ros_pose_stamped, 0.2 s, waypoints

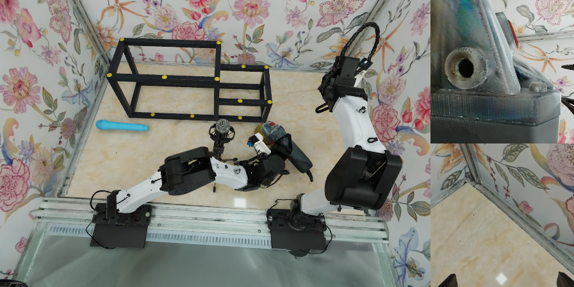R 396 -449 238, 59 -55 -60, -71 -70 -5, 81. L 268 -272 104, 86 -51 -9, 3 -13 99, 58. Camera -155 -19 848, 48 1 -88, 3 -100 1
right_pose: {position: {x: 0.3964, y: -0.4487, z: 0.2379}, orientation: {x: 0.820, y: -0.355, z: 0.422, w: 0.150}}
right_gripper: {position: 0.0811}
left_pose: {position: {x: 0.2679, y: -0.2721, z: 0.1044}, orientation: {x: 0.659, y: 0.333, z: 0.362, w: 0.569}}
left_gripper: {position: 0.0579}

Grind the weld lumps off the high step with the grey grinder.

right_gripper: {position: 0.0817}
left_pose: {position: {x: 0.2686, y: -0.2707, z: 0.1481}, orientation: {x: 0.617, y: 0.349, z: 0.355, w: 0.610}}
left_gripper: {position: 0.0164}
